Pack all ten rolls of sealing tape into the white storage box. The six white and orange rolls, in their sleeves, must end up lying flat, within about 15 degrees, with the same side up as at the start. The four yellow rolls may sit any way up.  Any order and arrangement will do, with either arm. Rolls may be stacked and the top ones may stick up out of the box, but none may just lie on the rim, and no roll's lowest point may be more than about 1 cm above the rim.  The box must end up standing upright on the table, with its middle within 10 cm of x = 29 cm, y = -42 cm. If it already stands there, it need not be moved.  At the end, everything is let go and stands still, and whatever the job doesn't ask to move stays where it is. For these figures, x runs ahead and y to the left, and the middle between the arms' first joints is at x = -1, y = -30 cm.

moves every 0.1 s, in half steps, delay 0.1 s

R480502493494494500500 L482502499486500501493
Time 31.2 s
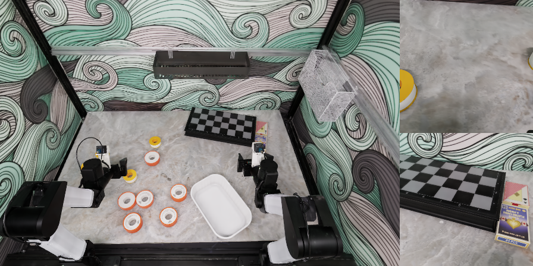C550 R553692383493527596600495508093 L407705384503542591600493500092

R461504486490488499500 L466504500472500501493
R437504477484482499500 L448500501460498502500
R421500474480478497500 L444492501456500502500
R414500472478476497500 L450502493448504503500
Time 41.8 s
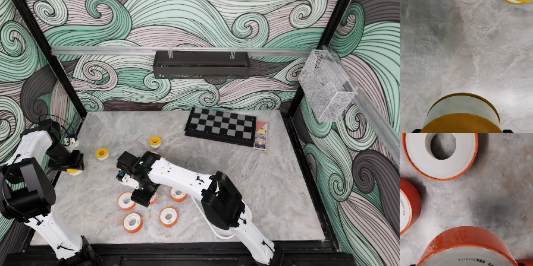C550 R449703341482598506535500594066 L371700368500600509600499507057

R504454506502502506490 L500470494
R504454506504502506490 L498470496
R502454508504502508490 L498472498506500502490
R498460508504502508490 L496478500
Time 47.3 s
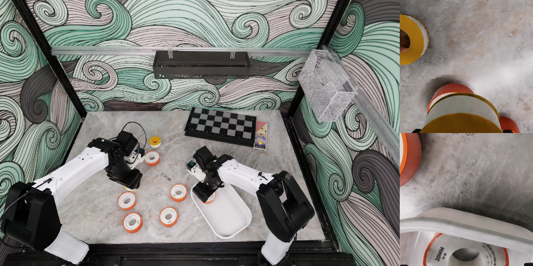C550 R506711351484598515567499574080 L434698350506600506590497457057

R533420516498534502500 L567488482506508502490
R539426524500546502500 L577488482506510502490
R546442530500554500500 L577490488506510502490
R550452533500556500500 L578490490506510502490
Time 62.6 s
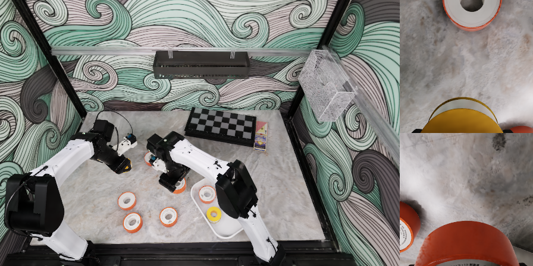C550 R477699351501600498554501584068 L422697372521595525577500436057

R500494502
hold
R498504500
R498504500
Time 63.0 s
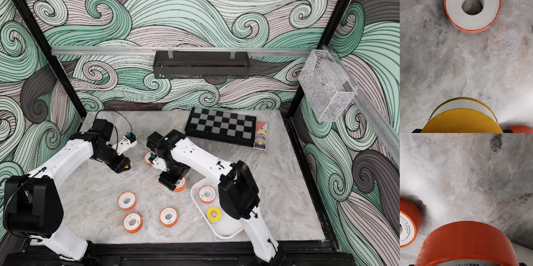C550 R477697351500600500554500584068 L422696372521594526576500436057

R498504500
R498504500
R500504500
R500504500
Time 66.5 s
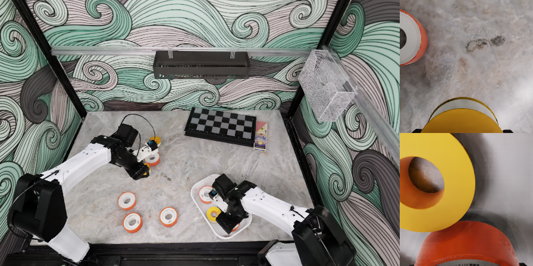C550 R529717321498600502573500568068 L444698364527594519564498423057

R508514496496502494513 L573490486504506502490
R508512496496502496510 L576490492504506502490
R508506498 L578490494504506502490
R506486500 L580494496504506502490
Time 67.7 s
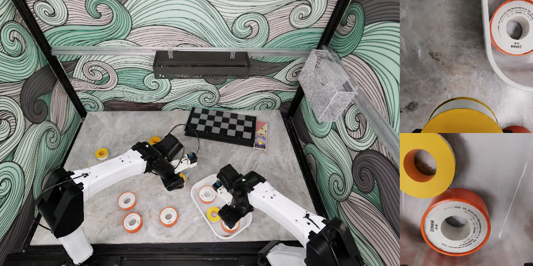C550 R532704322498600503578500563079 L480697353532594514544498410057

R566454505504522502500 L564502491502506504490
R581466508506528502500 L575502486502508504490
R583472512508526504500 L581502484500508504490
R581480514508524504500 L581502484500508504490
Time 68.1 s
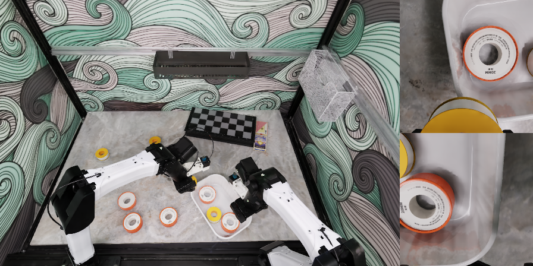C550 R545698325497600507589499546079 L494696349534594511536498407057

R581488514508524504500 L577504486500508506490
R577492514508522506500 L575508484500508506490
R575494516510520505500 L575510482500508506490
R569496516512518505500 L573518482500508506490
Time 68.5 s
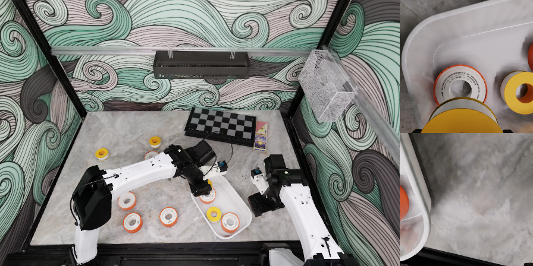C550 R558697327498600510596499529079 L506696346535593509529498404057

R565496521512516503500 L573524482500508508490
R551496519512512503500 L567538484502508508490
R541496520510510503500 L563550485502510508490
R519494517508502504500 L544568492500506508490
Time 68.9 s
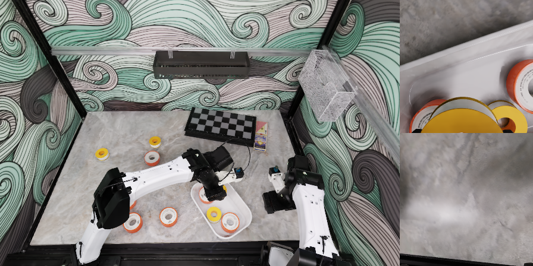C550 R570697328499599513599499516079 L519699342535593506521498402057

R505494516508498504500 L530572500502502506490
R497492514506494502500 L518560507
R497490512506496502500 L513554509
R497490510506498502500 L509554512
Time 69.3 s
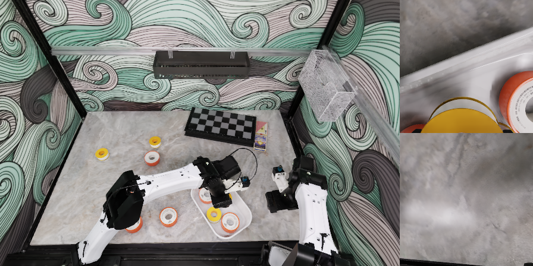C550 R572697329499599515599499515079 L524708339534594504518498402057

R497492510506498502500 L505556512
R497492510506498502500 L503552512
R498492508 L503546512
R498492506 L503542512
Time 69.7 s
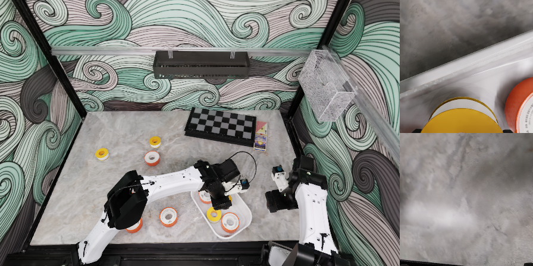C550 R572697329498599516599500515079 L524713339534594504518498402057

R500492504 L503540510
R500494502 L501542510
L498544508502496504490
L499540510502496504490
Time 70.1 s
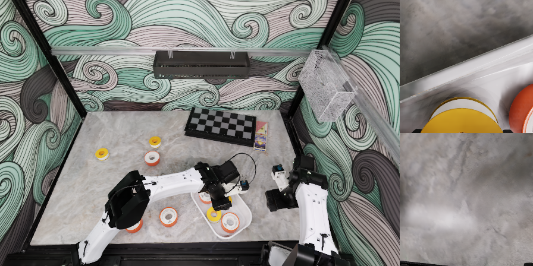C550 R571696330497598517599500516079 L525715339535594504518498402057

L498534508502496506490
L498528508502496504490
L498524508
L498522508502496504490
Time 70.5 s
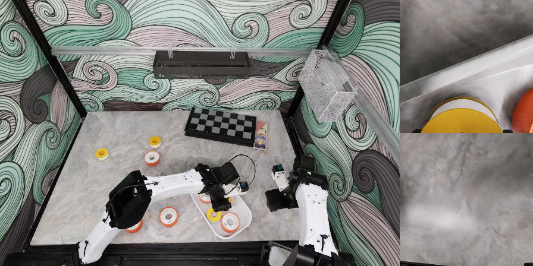C550 R571696330497598518599500516079 L525717339535594504518498402057

L498520508502498506514
L498520506502498506511
L498512506502498504508
L500500504
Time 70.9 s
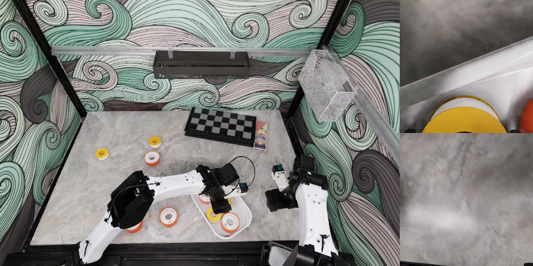C550 R571696330497598518599500516079 L524721340532594505518499402067

L502494504
L502494502
L502494502
L502494500
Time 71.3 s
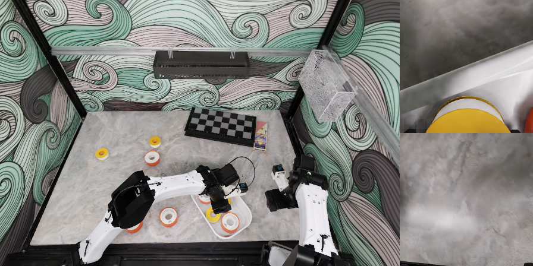C550 R571696330497598518599500516079 L524721340532594506519500402067

L502496500
hold
hold
hold
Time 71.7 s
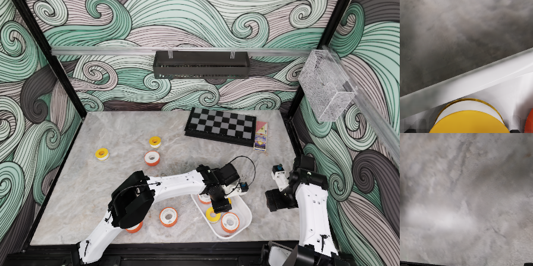C550 R571696330497598518599500516079 L524720341533594506519500402067

hold
L498486498
R500500500 L498470498
L498442498
L498418498
L498422498
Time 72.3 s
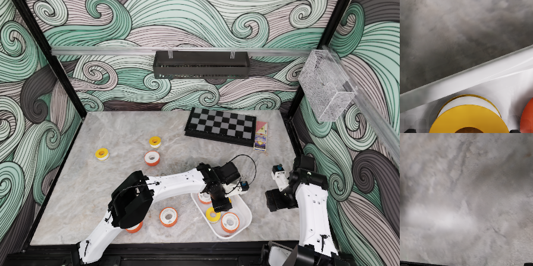C550 R571696330497598517599500516079 L525716341532595506519500402067

R484500499500496500512 L482416507500494498500
R468500498500494500512 L467412514498488500500
R464502498500494500507 L465416514500488500500
R448504495498492500500 L456414536502482496517
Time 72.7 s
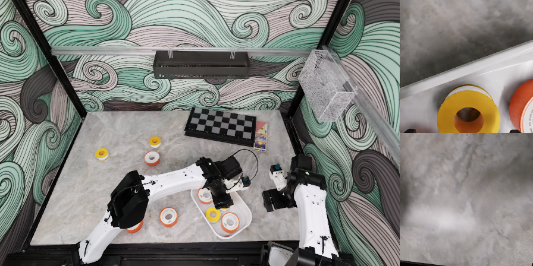C550 R568695331497598519598499520091 L523708341530595505522499402067

R435508489496492500500 L445422549504478494517
R421510486496490500500 L433438560504474496510
R421512484496492500500 L425454562502472496500
R423514484496496500500 L423470560502474498500
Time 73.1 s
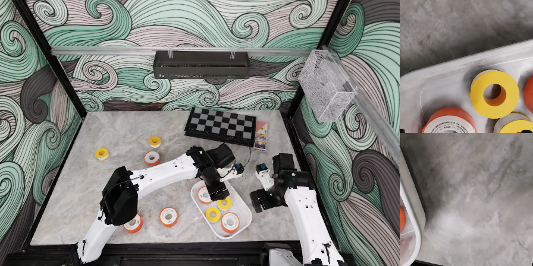C550 R557694331494598520596500530091 L517701348532594509531499405084

R425516486496498500500 L425480556502474500500
R425516488496498498500 L429478558504474498500
R425514492498498498500 L433476560504474496500
R426514496498498498500 L433472562506474494500
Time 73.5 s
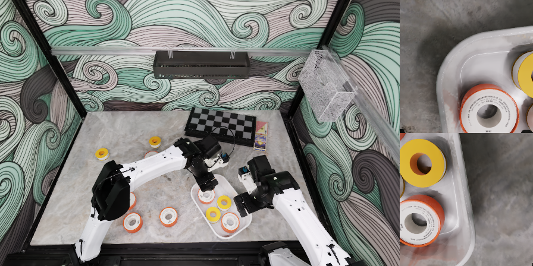C550 R543695328491598517592502539091 L506701357527595512544498410084

R426510502502498498500 L435472563506474494500
R422504508504498500500 L433476564506474494500
R419500512506496500500 L435480562508474496500
R417498514508496502500 L433484560508474496500
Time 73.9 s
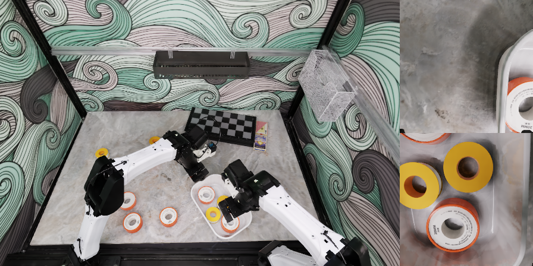C550 R528696325490599514588502547091 L494701369526595515557498418084

R417500512508494502500 L433484560508474496500
R416500510508494502500 L433484562508474496500
R414500511506494502500 L433486564508474496500
R413502513506494500500 L433488562508474496500
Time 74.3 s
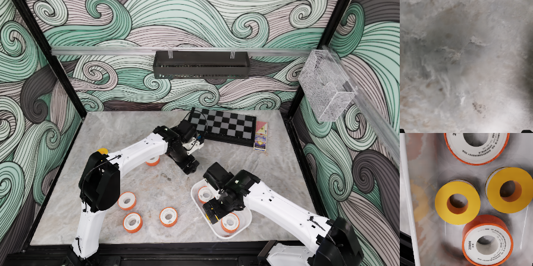C550 R516696325489598514584502554091 L485702377523595519567498426084

R413502513508492500500 L433494560506476496500
R414502511508490502500 L433498560506476498500
R414502509508490502500 L433504560504474498500
R414502509508490502500 L433508562504474498500
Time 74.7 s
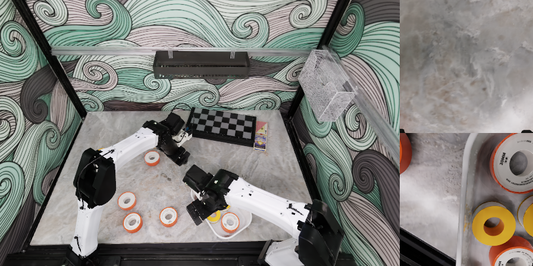C550 R501696325487598513579502561091 L474702387521595524577498436084

R410506507506490502500 L435514562504474500500
R412514507506488500500 L435518565504474500500
R414520507506488500500 L437518567504474500500
R416530506506488500500 L438516569504474500500
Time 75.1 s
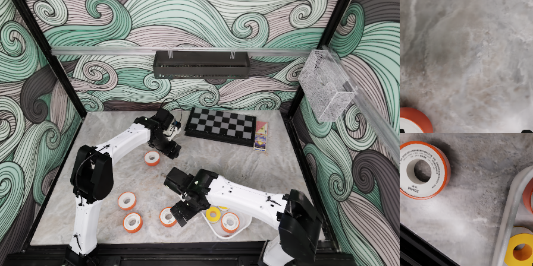C550 R489696324486598513575502567091 L465704394518595526584498446084

R418540506506488502500 L436514569504474500500
R428546506508488502500 L435514565504474500500
R438548507508488502500 L439514557502476500500
R452538507508490502500 L452514543502482502500
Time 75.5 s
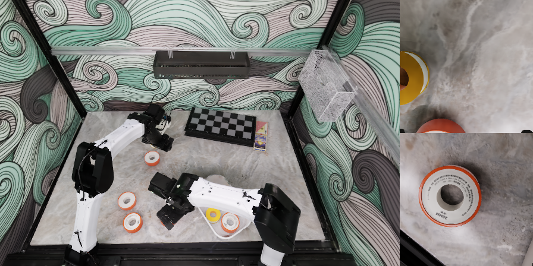C550 R477703323485598512569502572091 L454707406515594530591498459084

R460528510508492502500 L460512536500484502500
R468522510508492502500 L465512528500486502500
R472520509506494502500 L467510526500488502500
R478520507506494502500 L467510522498488502500
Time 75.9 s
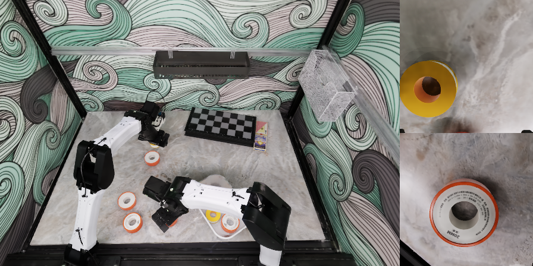C550 R473706324484598512567502574091 L450708411513594531594499465084

R482520507506494500500 L471510518498490502500
R484516505506496500500 L475510515498492502500
R488516505506496498500 L475510511498492502500
R490514505 L475510511500492502500
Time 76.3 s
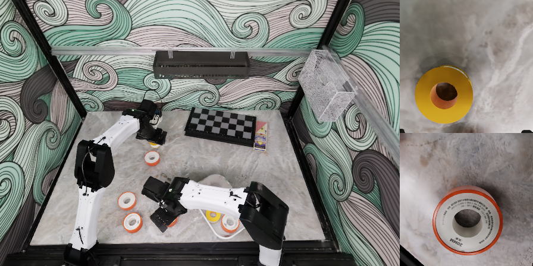C550 R472707324483598512567502575091 L447708413512594532595499469084

R492514504 L475510513500492502500
R492512506 L477510513500494502500
R492512506 L483510511
R494510504 L486508507
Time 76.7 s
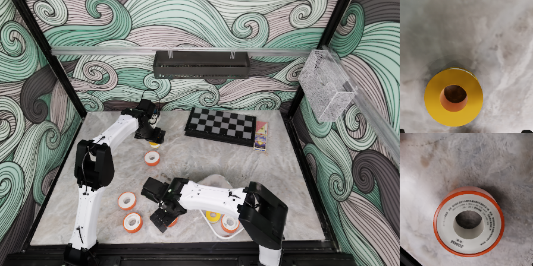C550 R471707324483598513566502575091 L445709414511594532596499471084

R496506504 L488506505
R496502502 L488506505
L488504505
L490506505
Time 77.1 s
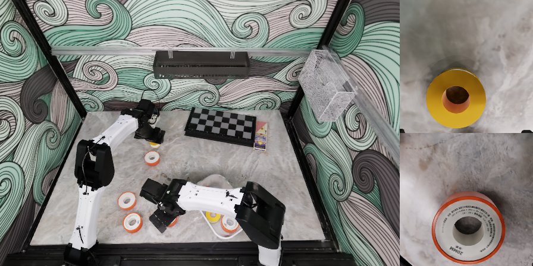C550 R470708325483598515565500576091 L444709415511594532596499471084

L492504504
L496502502
hold
hold
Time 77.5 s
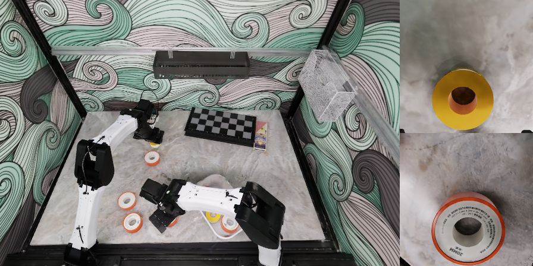C550 R470708325483598515565500576091 L443710415510594531596499472084

hold
R496522504 L503516510
R491542511 L503534520502500500500
R487562515 L505552526
R491572515 L505562526
R497562512 L505550522
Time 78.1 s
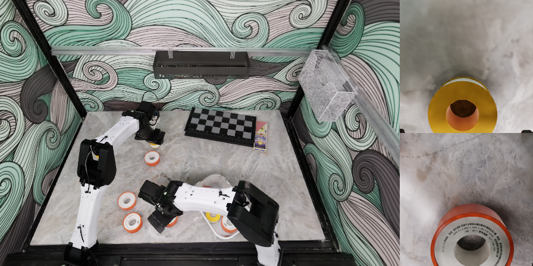C550 R468715326484598515565500576091 L444717417509595531596499472084

R500550508 L505532522
R500528506 L503510518506500498500
R504516504 L503498516508500498500
R508512502 L501494510
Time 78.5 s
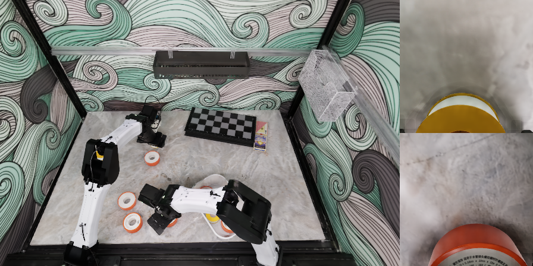C550 R466720327483597515565500576091 L444722419509595531596499472084

R512512501 L500496506
R514512499
R516512499
R514512499498502498467 L500500498500500500461
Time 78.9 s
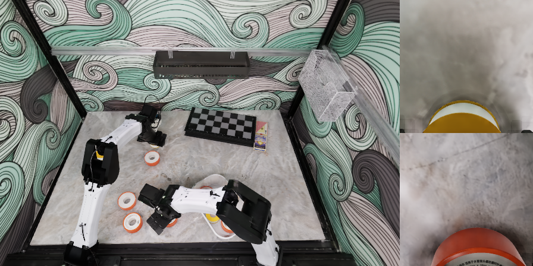C550 R466721326483597515565500576091 L444721420510594533596499472084

R510506501498502498467 L500500496498500500461
R504502502498502500482 L500498496498500500479
R502500502498502500492 L500498496498500500489
R502500502498502500492 L500498496498500500489
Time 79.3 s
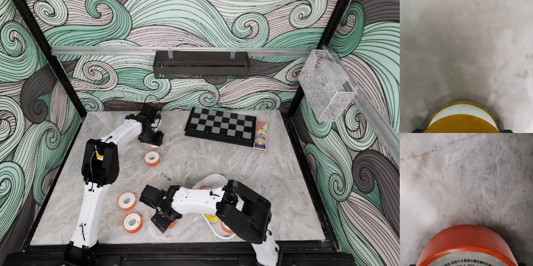C550 R467722326483598515565500576067 L444721420510594533596499472057

R502500502498500500492 L500498496498500500489
R502484502 L500482496
R502468502 L500464496
R504440500 L497436488
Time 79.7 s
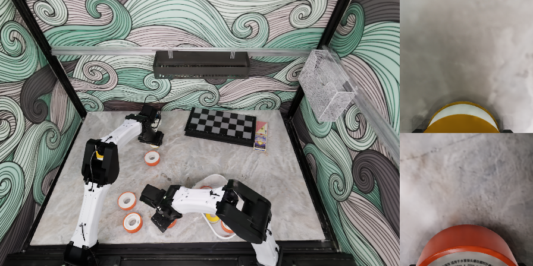C550 R468722327483598514565500576067 L444721420510594532596499472057

R500412498 L497408486
R494386498 L493388472
R494368496502498508490 L490368462508500498490
R498374494502500506490 L490364464510500497490
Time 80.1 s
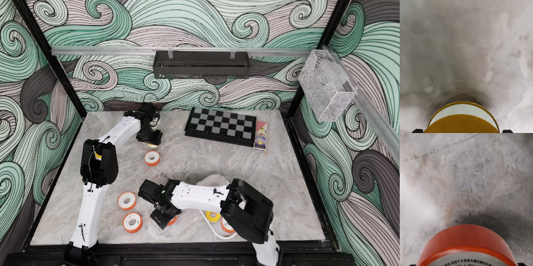C550 R468714327485598513565499576067 L443714416509595529596499473057

R506390492 L490380462508500498490
R508426492 L493428474
R509452489 L495468480
R509466489 L497488488
